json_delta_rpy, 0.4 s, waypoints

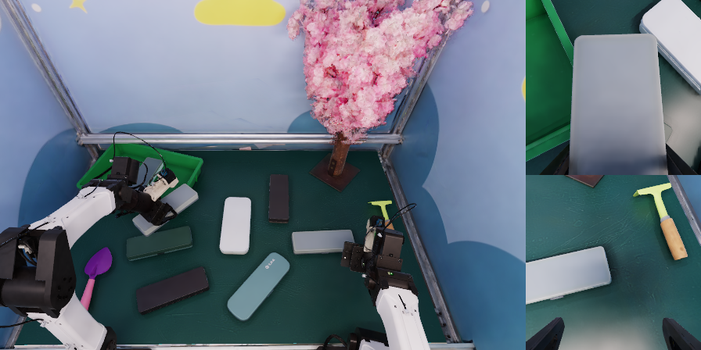R 253 -357 101, 65 -14 -75, -20 -98 0, 92. L 391 218 114, 37 -40 -84, -67 -74 5, 68. Camera -132 -54 891, 65 -2 -76, -1 -100 2

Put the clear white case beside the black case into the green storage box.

{"right": {"position": {"x": -0.1, "y": 0.1, "z": -0.2}, "rotation": {"roll": 0.0, "pitch": 0.1, "yaw": 0.1}}, "left": {"position": {"x": 136.6, "y": 64.2, "z": 15.1}, "rotation": {"roll": 1.1, "pitch": -2.5, "yaw": 25.1}, "grip": 0.62}}
